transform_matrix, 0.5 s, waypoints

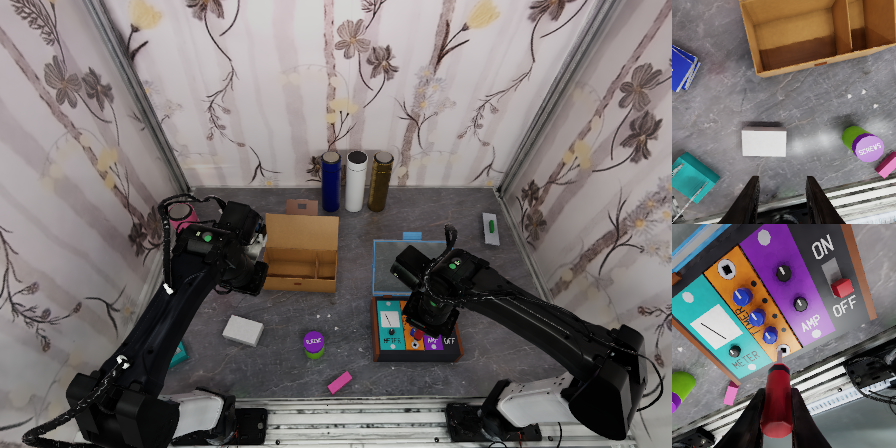R 167 -145 155, 0 -1 -100, -53 -85 0, 20. L 250 238 211, 24 -6 -97, -26 -96 0, 35. Camera -116 62 882, 62 -2 -78, -1 -100 1
right matrix: 0.846 -0.534 0.003 0.167 -0.533 -0.846 -0.007 -0.145 0.006 0.005 -1.000 0.155; gripper: 0.020
left matrix: 0.933 -0.263 0.244 0.250 -0.256 -0.965 -0.062 0.238 0.251 -0.004 -0.968 0.211; gripper: 0.035

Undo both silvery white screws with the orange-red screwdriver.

right matrix: 0.836 -0.549 -0.004 0.165 -0.549 -0.836 -0.004 -0.146 -0.001 0.005 -1.000 0.151; gripper: 0.008
left matrix: 0.937 -0.257 0.238 0.250 -0.249 -0.966 -0.063 0.239 0.246 0.000 -0.969 0.211
